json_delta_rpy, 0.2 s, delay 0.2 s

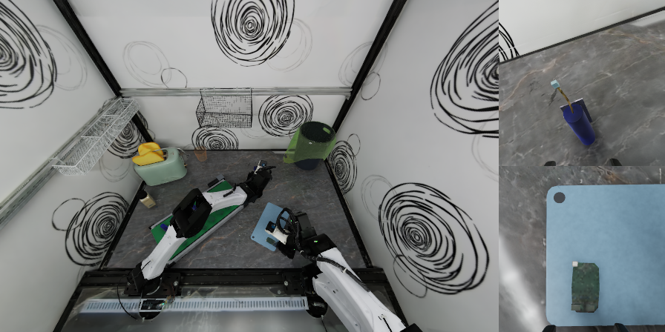R 144 -195 57, 25 45 -85, 87 -50 -1, 37. L 489 -115 91, 91 -6 -42, -18 -95 -25, 35. Camera -55 -71 801, 64 0 -77, 0 -100 0

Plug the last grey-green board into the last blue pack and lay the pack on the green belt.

{"right": {"position": {"x": -0.5, "y": 0.1, "z": -0.3}, "rotation": {"roll": 0.1, "pitch": 0.2, "yaw": 0.2}}, "left": {"position": {"x": 4.9, "y": -0.4, "z": -3.9}, "rotation": {"roll": -3.4, "pitch": -2.1, "yaw": 3.7}, "grip": 0.39}}
